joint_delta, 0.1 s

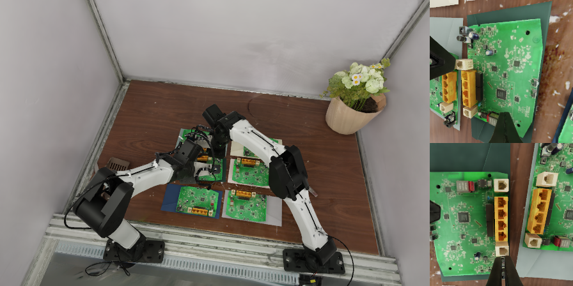R joints 41 138 124 -60 -9 -47, 372 64 55, 4 27 -96, 100 0 4, 5. L joints -33 89 47 -20 -2 58, 299 122 44, 41 -22 -89, -91 -5 -41, 2. Camera -149 36 959, 54 2 -84, 5 -100 2

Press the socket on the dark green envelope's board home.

R501504506502498503499 L500500500500500500501
